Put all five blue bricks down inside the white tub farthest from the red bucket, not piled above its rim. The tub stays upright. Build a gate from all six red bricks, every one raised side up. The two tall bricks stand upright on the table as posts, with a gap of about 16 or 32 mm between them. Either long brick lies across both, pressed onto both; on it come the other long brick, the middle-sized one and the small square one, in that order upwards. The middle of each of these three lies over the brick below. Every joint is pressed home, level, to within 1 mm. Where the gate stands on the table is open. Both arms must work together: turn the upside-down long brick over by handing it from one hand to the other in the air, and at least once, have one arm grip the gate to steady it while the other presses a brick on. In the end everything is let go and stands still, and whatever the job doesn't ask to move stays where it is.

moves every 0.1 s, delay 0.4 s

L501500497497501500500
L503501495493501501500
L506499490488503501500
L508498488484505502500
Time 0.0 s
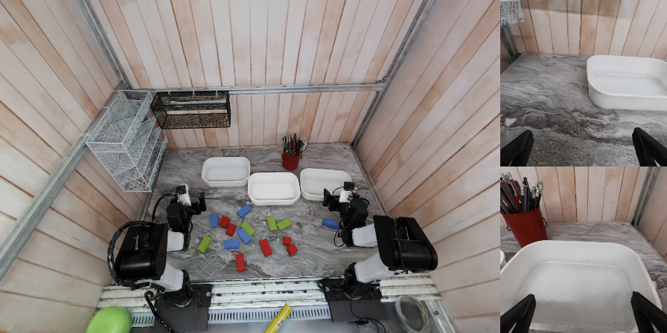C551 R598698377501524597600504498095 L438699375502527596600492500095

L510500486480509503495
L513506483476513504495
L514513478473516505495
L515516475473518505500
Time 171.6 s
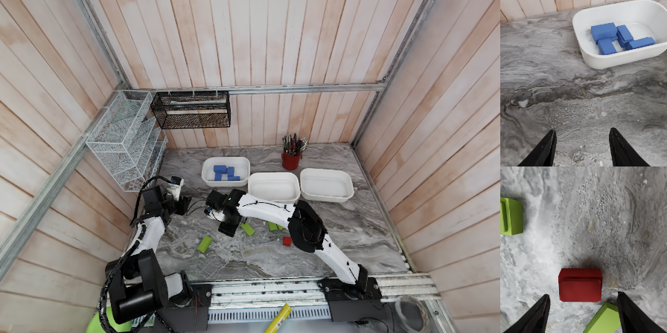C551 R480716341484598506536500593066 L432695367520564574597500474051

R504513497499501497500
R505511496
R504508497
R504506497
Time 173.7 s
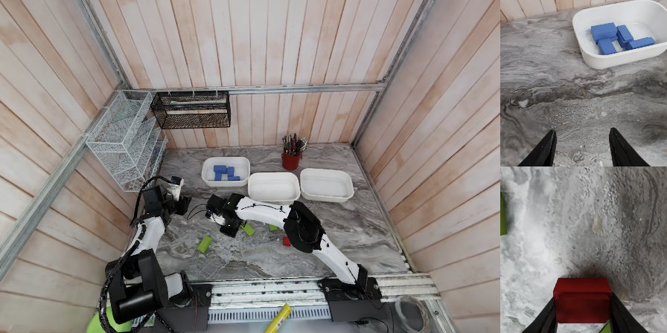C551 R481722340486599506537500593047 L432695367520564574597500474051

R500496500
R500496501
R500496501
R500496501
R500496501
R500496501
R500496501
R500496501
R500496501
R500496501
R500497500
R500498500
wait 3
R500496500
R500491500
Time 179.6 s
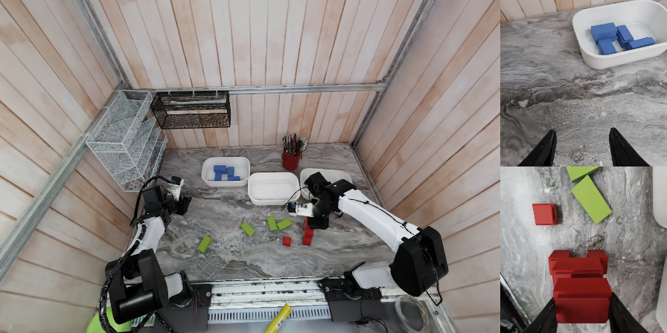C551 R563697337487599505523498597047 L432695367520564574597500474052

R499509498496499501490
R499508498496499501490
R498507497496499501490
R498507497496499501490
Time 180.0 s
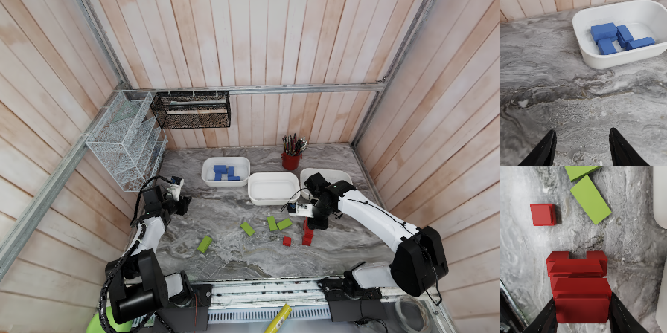C551 R563698338487599506523497597047 L432695367520564574597500474052

R499506498497499500490
R499503499
hold
hold
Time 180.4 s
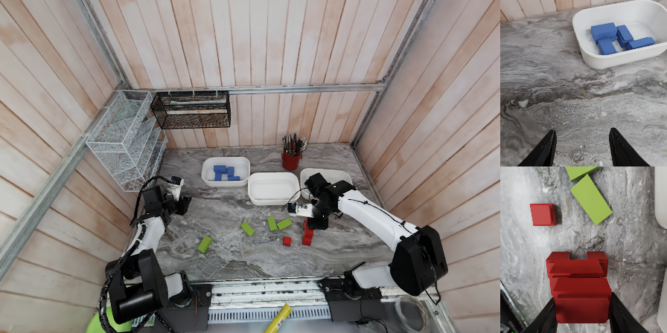C551 R562699338486599505522498597047 L432695367520564574597500474052

hold
R503500501
R506500501
R506501502
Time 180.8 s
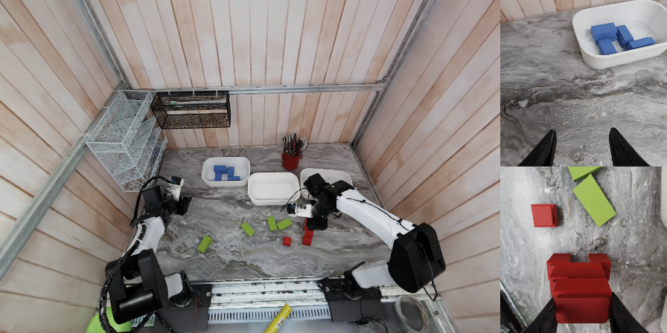C551 R562700337486599503522500598047 L432695367520564574597500474052

R505501501
R503502500
R501502499
R501502500
R500502500
hold
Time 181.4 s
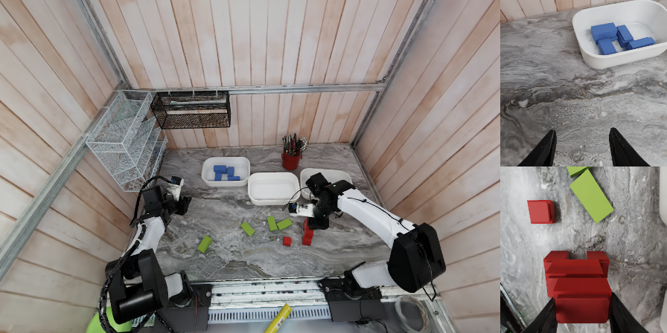C551 R564701338486599503522500598047 L432695367520564574597500474052

hold
R500501500
hold
R500501500
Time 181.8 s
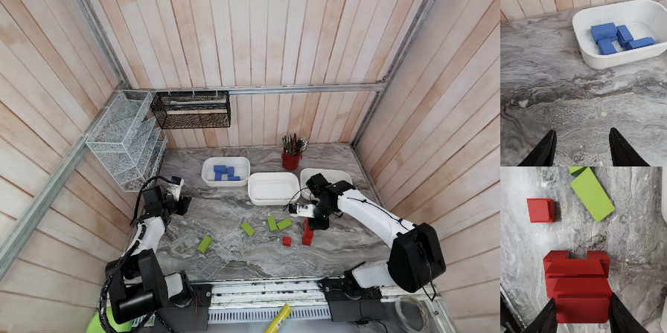C551 R564701338486599503522500598047 L432695367520564574597500474052

R500501500
R500501500
R500502500
R500505500
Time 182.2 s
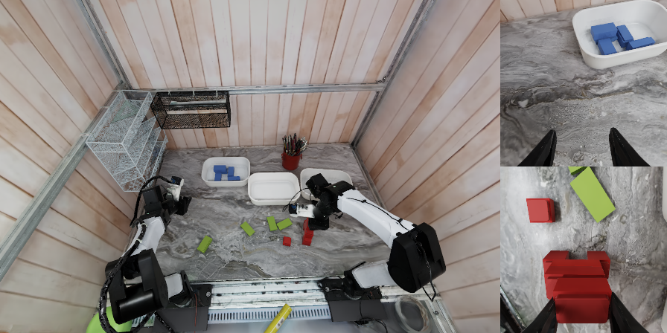C551 R564702338486599503522500598047 L432695367520564574597500474052

R500508500
R500506500
R501509499498500499490
R501512499
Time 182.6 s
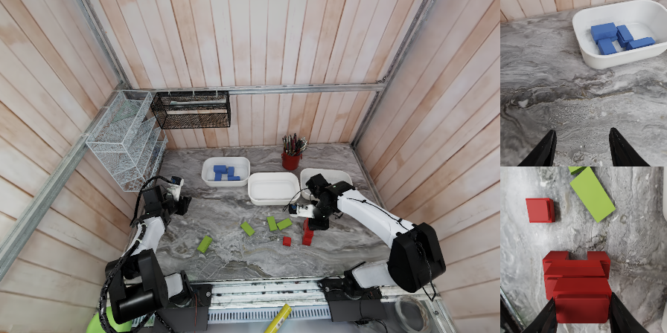C551 R564702338486599503522500598047 L432695367520564574597500474052

R501513499
R501516498497500499490
R501518499497500498490
R501518499497500498490
R501515498497500498490
R501515499497500498490
R501515499497500498490
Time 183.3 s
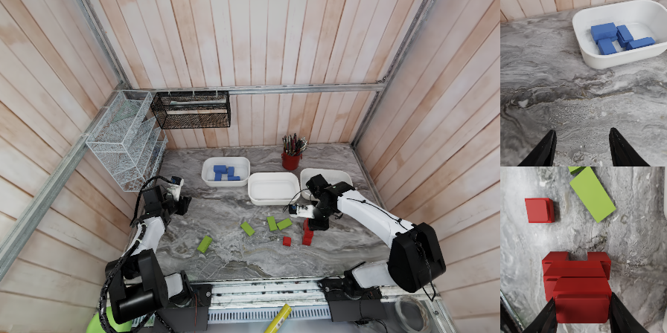C551 R564703338485599503522500598047 L432695367520564574597500474052

R501515498497500498490
R501514499497500498490
R501515499497500498490
R501515499497500498490
R501514499497500498490
R501506498499500499490
R502498498500500500490
R502499498500500499515
R501499498500500499515
R501499499500500500514
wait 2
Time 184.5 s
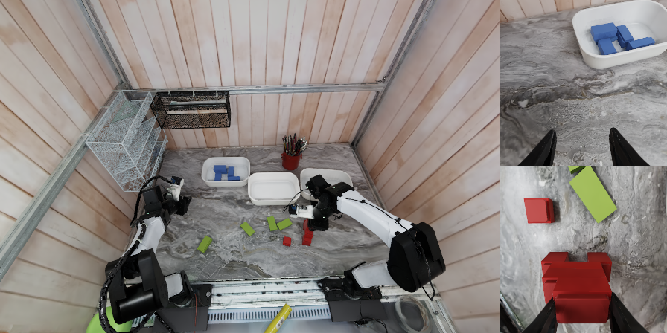C551 R564703338485599503522500598047 L432695367520564574597500474052

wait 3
R501495499
R502490499
R503480499500500499500
R503470501
R491466499502499498500
R480468493501499496500
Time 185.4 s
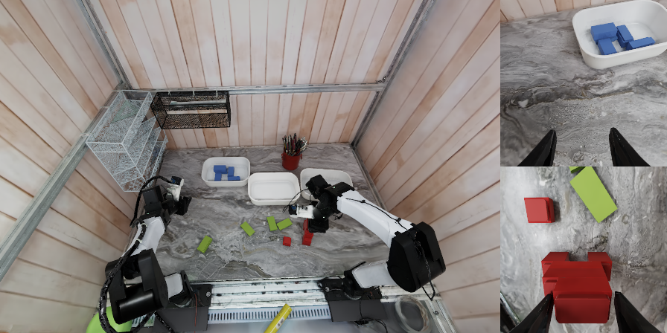C551 R564703337485599503522501598061 L432695367520564574597500474052

R470483485499500494494
R464496483498502493494
R471505487498504493500
R472512491499506493500
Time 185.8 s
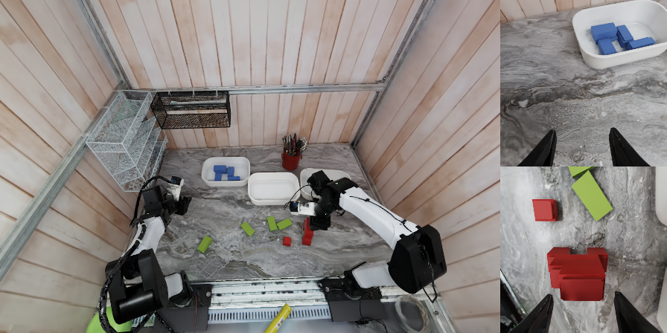C551 R563696337486599503521500598061 L432695367520564574597500474052

R471513495501506494500
R473512499503505495500
R477514502504505496500
R481514505504505497500
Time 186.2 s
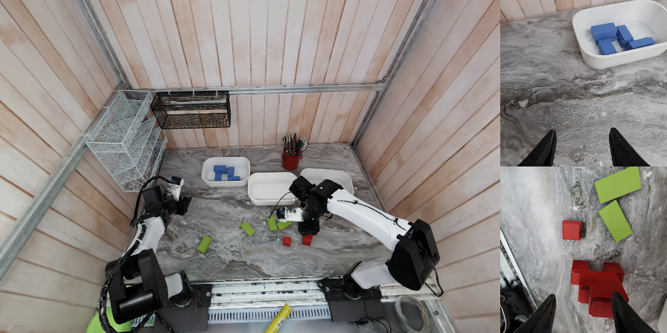C551 R552696330491600499515503599055 L432695367520564574597500474052

R484513506504504498500
R488515505503503498500
R492515504503503498500
R494515503503502497500
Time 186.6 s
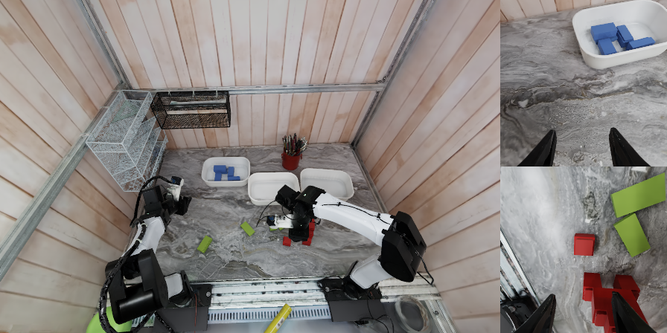C551 R546700327496600497516504599055 L432695367520564574597500474052

R495511503502502497500
R496510503502502498500
R497510503502502498500
R497511503502501497500
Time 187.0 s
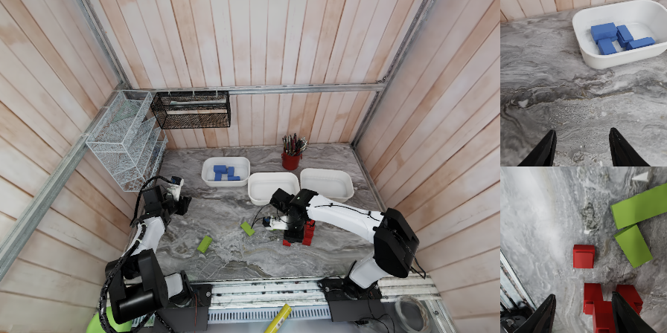C551 R542704327497600498518502598055 L432695367520564574597500474052

R498510503502501497500
R498509502502501497500
R498509502502501498500
R498507502502501498500
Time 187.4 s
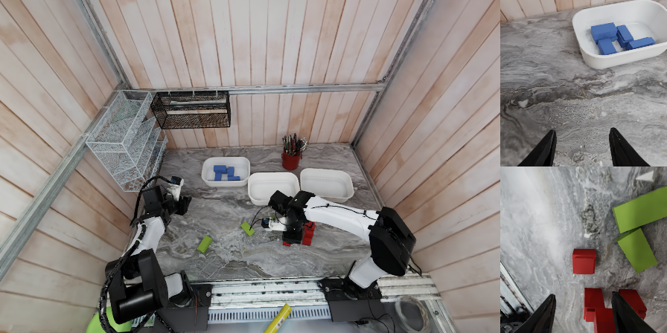C551 R542707327498600498519502598055 L432695367520564574597500474052

R498506502
R499505502
R499504501
R499504501
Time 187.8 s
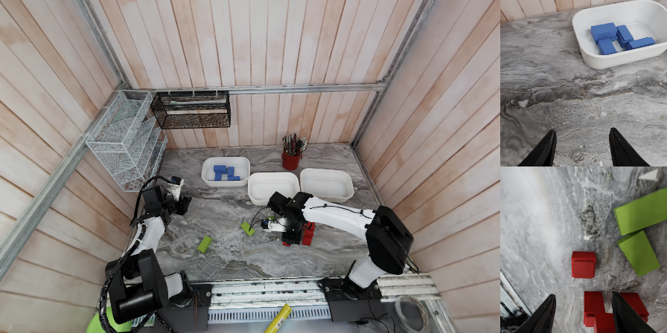C551 R541709327499600499519502598055 L432695367520564574597500474052

R499504501
R500502501
hold
hold
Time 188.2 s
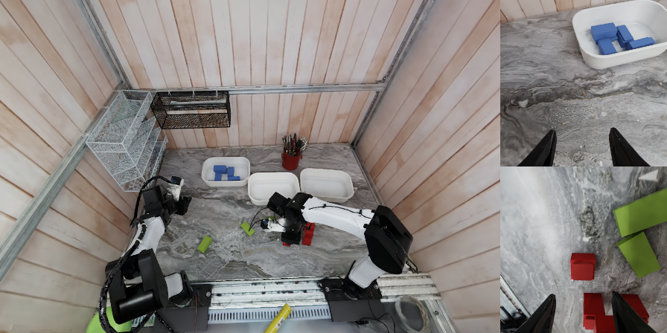C551 R541709328499600499519501598055 L432695367520564574597500474052

hold
hold
R500505500
R501510500
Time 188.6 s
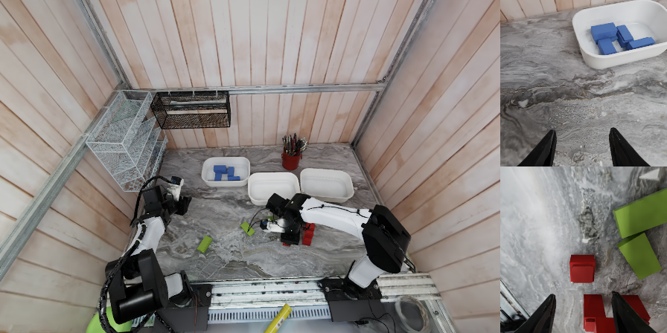C551 R541710328500600500520500598055 L432695367520564574597500474052

R501516500
R501518500
R499515502
R498512503
R497510504
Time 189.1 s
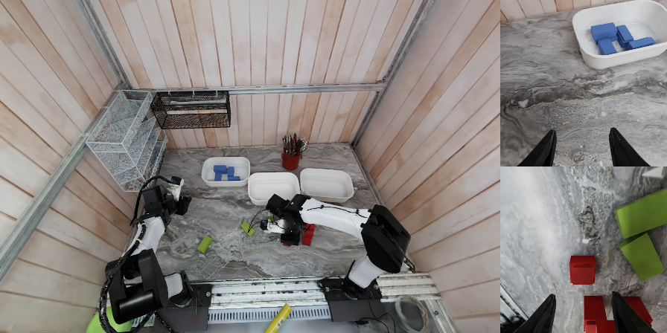C551 R541712327501600500520500598055 L432695367520564574597500474052

R498509503
R499509503
R499509502
R499508502
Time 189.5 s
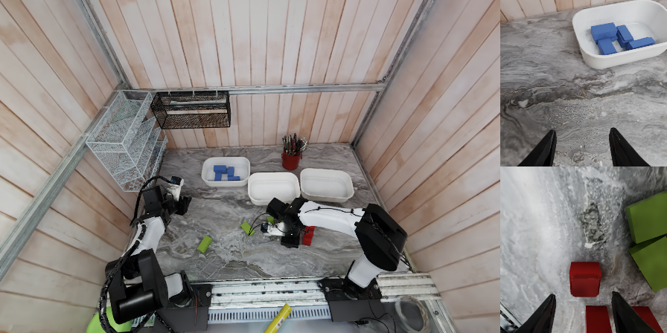C551 R542717327501600499520500598055 L432695367520564574597500474052

R500507502
R500506502
R500504502500500500493
R500503502500500500493
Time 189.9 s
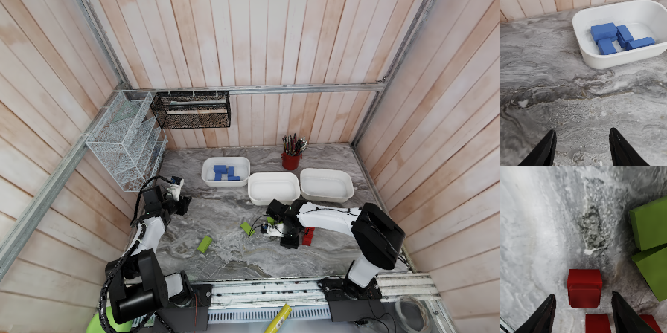C551 R541720327501600500520500598055 L432695367520564574597500474052

R500501502
hold
hold
hold
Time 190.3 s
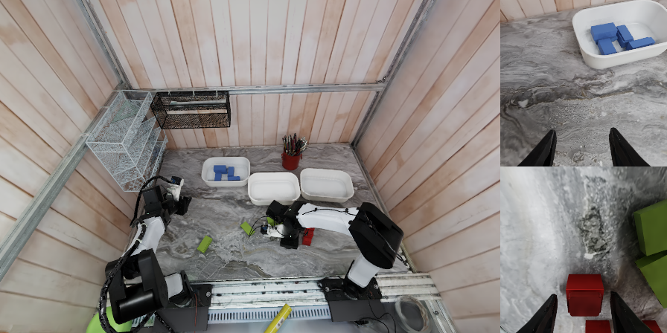C551 R541721327501600500520500598051 L432695367520564574597500474052

R500500502500500500491
R500500501500500500491
R500500501500500500495
hold
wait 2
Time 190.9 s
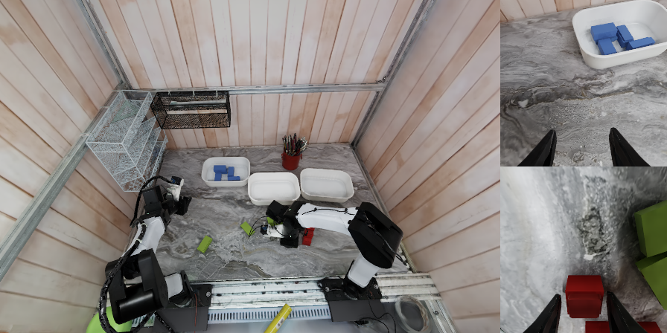C551 R541721327501600500520500598043 L432695367520564574597500474052

R499499501500500500460
R499499501500500500460
R500500500500500500470
R500500500500500500470
R500500501500500500470
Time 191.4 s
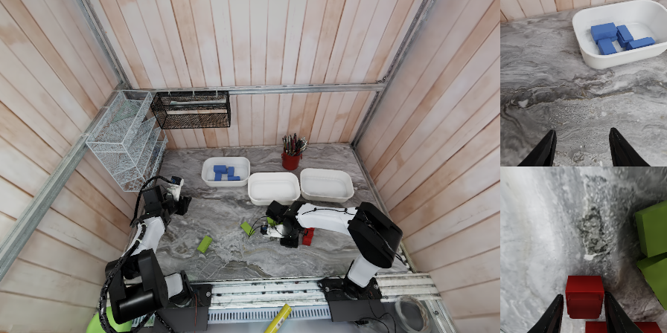C551 R541722327501600500520500598036 L432695367520564574597500474052

R500500500
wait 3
R500495500 L509500496501500499500
R499491500500502500490 L519501492
R500485501500506500490 L531502486502499499500
R500481501500509501490 L535501483503497499500
R501480500500511501490 L531500485504496499500
R502478499500514501490 L529500486504494499500
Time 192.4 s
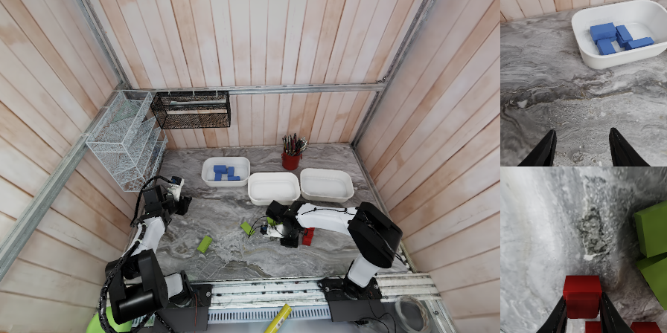C551 R541721327501600500520500598031 L434695367521563574596499473052

R503476500501517501490 L528501487503493499500
R503475501501519501490 L530502486503492499500
R503480500501516501490 L517501492503492499500
R505481500501516501490 L515501492503491499500
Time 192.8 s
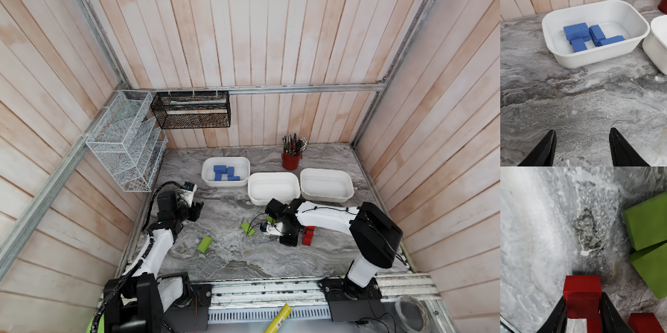C551 R541718327502600499526500597031 L448695361525561575595499469052

R506481500501518501490 L518501491503490499500
R506478502501520501490 L528501487504492499500
R504480502501516501490 L518500491504492499500
R504480502501516501490 L513499493504489499500
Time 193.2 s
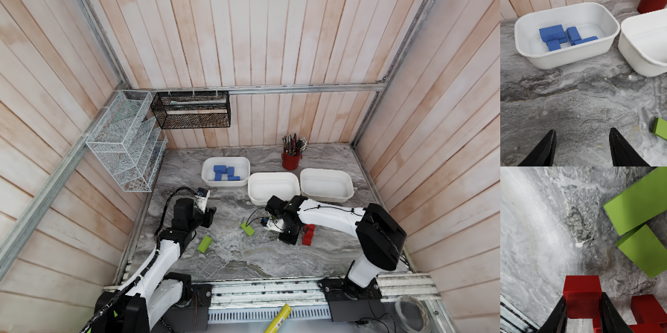C551 R541714328502600499539500592031 L460696356527560576594499467052

R506480501501517501490 L516499493505489499500
R507478502501519502490 L527499489505491499500
R506480502502516502490 L516501493504491499500
R506480501502516502490 L513501495504489499500
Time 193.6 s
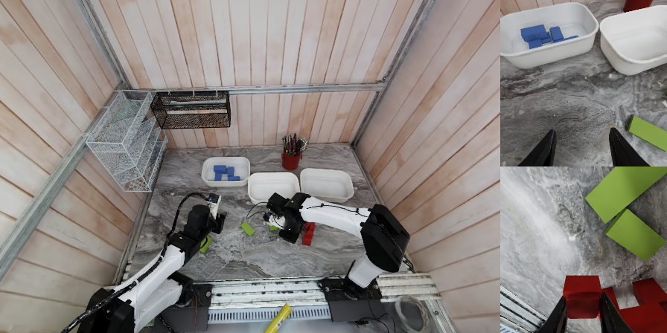C551 R542710328502600499552500585031 L471697351528558576594499466052

R507480501501517501490 L516499495505488499500
R508479502501519501490 L527499490505490499500
R506481502501516502490 L519495495505491498500
R507482501501516502490 L519487500507489496500
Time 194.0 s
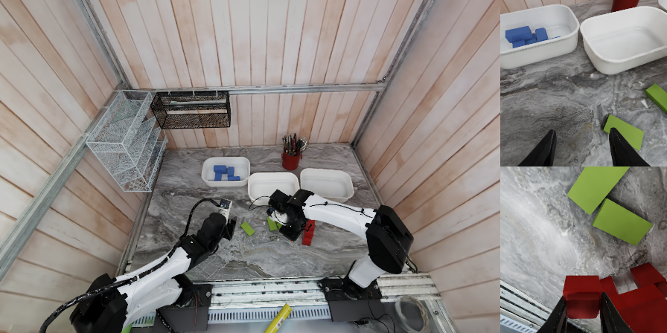C551 R544707329502600499564500577031 L482697346528556578594500466052

R508481500501517502490 L523485499508489495500
R509479502502519502490 L533488494508491496500
R507481501502515502490 L523490496507491496500
R508482501502516502490 L520490498507490496500
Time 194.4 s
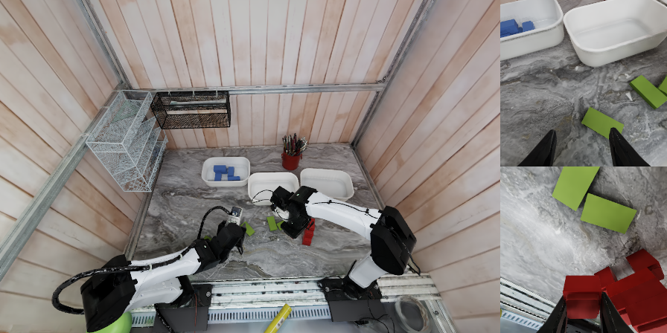C551 R545703329503600498575499566031 L491701340526557578594503467052

R509482501501517502490 L523489496507490495500
R510480502501519502490 L532491492507492496500
R507482502501515502490 L523492494506493497500
R508482501501516502490 L521493495506492498500
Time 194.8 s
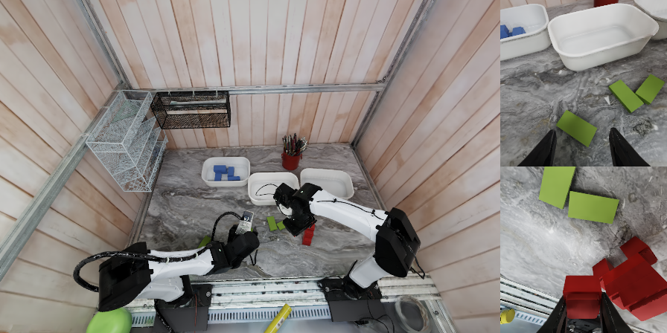C551 R547700330502600499584499555031 L502700336525554580595503468052

R509483500501517501490 L522494494506491499500
R511481501501519502490 L530496491506492500500
R508483500502515502490 L520498493506494500500
R509483501502516502490 L517498494506493501500
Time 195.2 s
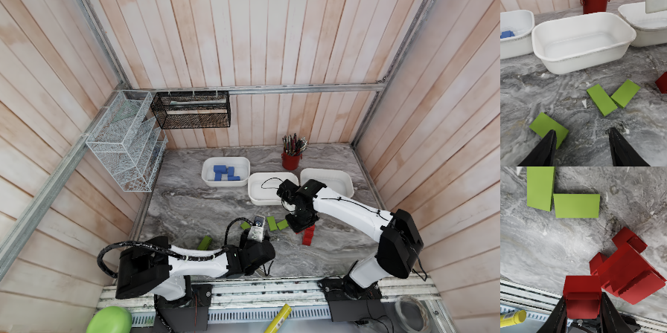C551 R550697331502600498591499542031 L513699332526550582595500469052

R510484501502517502490 L519498493506493501500
R512483502501519502490 L531497489507493501500
R510484501501515502490 L521498491506494501500
R510486501501515502490 L518500493506494502500
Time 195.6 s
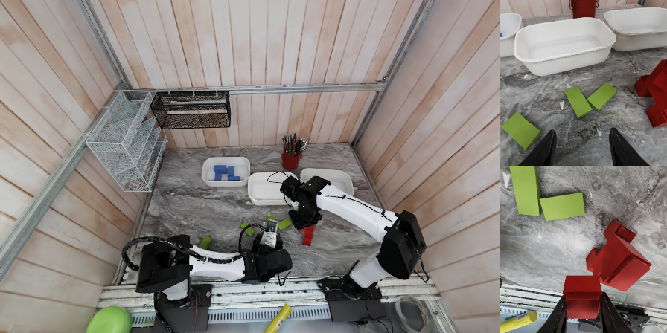C551 R552694332502600498596498528031 L524699328526548584596499471052

R511488501502516502490 L518501493507494502500
R514488502502519502490 L528501490507494502500
R510489501502515502490 L519501492506495503500
R510494501502515502490 L518504494506495503500
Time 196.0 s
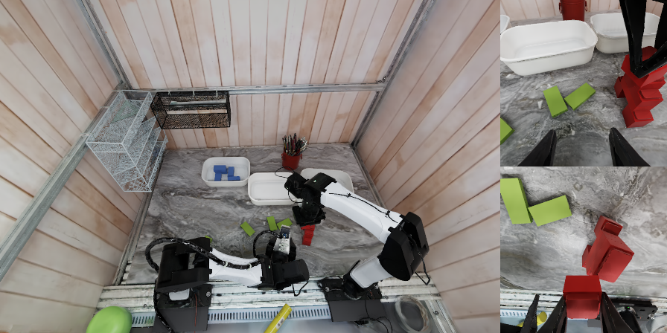C551 R555692333503600498599498514031 L535699324526545585596498472052

R509499501501515502490 L518507496507494504500
R509501501501516502490 L522509495508495503500
R508505500501514501490 L520514495508496504500
R505506499502512501490 L514515498507496504500
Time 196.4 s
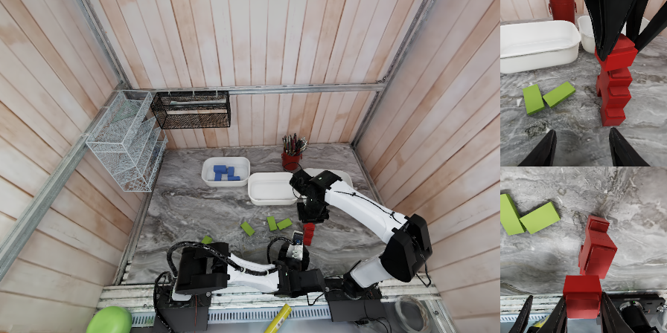C551 R558691334502600498600498499031 L546700320526543586596497473052

R504506499502509502490 L511512502507495503500
R504505500502507502490 L506512505507495503500
R504503501502505502490 L502511505507496503500
R503503501502504502490 L500510506506496503500
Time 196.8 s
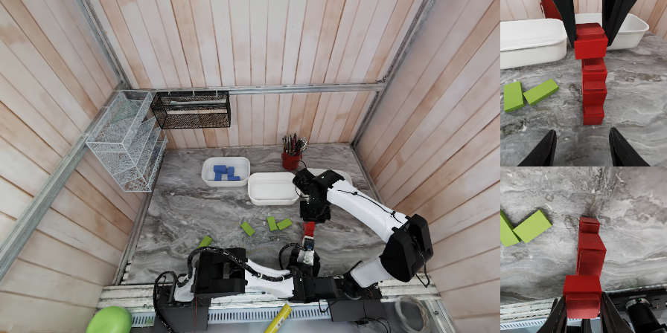C551 R561692335502600497599498486031 L555704317525541588596497474052

R502501500502503502490 L500506505506497502500
R502501499502503502490 L500504506506497502500
R501500499502502502490 L498504507506497502500
R502501498502502502490 L498507507506497503500
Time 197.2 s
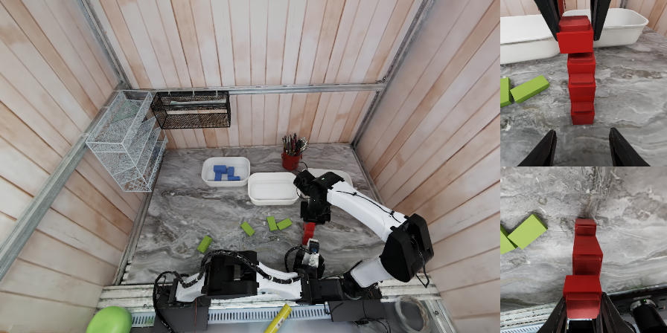C551 R562694336502600497598498482030 L559708317523540589597498475052

R502500498 L497507507506497503500
R502499498 L496507507506497504500
R502498498 L496507508506497504500
R502497498 L495505508506497504500
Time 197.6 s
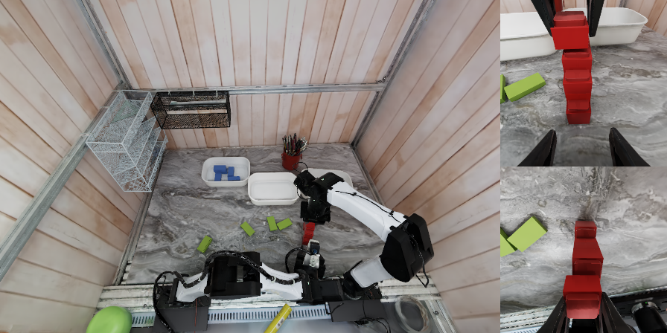C551 R562695336502600498598498481031 L560710317524539589597497475052

R501498498 L495504507506497504500
L494503507506497504500
L493503507505496505500
L492503507505496505500
